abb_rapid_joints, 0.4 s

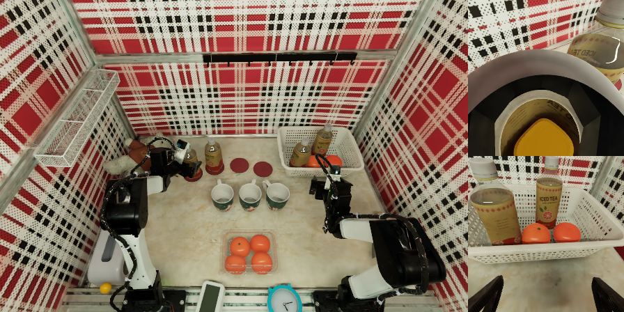R joints 4 89 25 44 15 0, 402 -318 125, 93 -19 -32, -17 -98 9, 94. L joints 2 115 64 23 30 16, 527 243 107, 77 -48 -42, -53 -85 0, 94. Camera -116 34 898, 64 2 -77, 1 -100 -2
T_ROB_R: MoveAbsJ [4.1,88.5,25.0,44.3,15.3,0.4], vmax, fine, tool0;
T_ROB_R: g_MoveTo 94.4;
T_ROB_L: MoveAbsJ [2.5,115.3,63.6,23.2,30.4,15.9], vmax, fine, tool0;
T_ROB_L: g_MoveTo 94.0;

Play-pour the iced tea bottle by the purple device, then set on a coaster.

T_ROB_R: MoveAbsJ [7.4,86.2,37.2,26.9,11.1,3.8], vmax, fine, tool0;
T_ROB_L: MoveAbsJ [4.8,107.0,61.1,16.5,32.3,17.1], vmax, fine, tool0;
T_ROB_L: g_MoveTo 94.4;
